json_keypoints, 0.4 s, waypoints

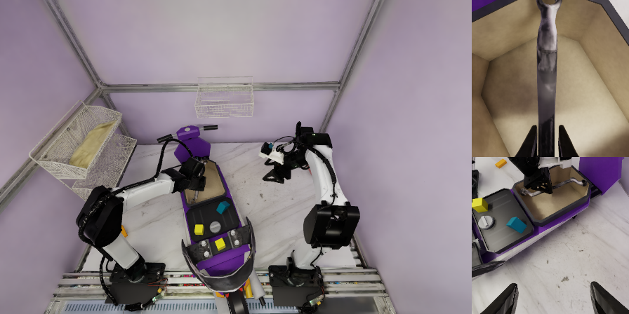R 308 -193 267, 13 71 -69, 98 -19 -1, 71. L 360 105 98, 53 -8 -84, -16 -99 0, 16. Camera -142 -89 869, 65 2 -76, 2 -100 -1
{"right": {"points": [292.9, -278.9, 349.8, 263.7, -185.0, 267.3, 352.9, -201.8, 266.6]}, "left": {"points": [296.2, 114.9, 199.6, 356.7, 87.2, 98.2, 362.6, 122.7, 98.3]}}

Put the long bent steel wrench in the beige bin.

{"right": {"points": [293.3, -278.7, 349.5, 264.2, -184.8, 267.3, 352.5, -201.7, 265.9]}, "left": {"points": [304.6, 112.1, 173.5, 352.0, 95.0, 64.2, 355.3, 114.7, 64.3]}}
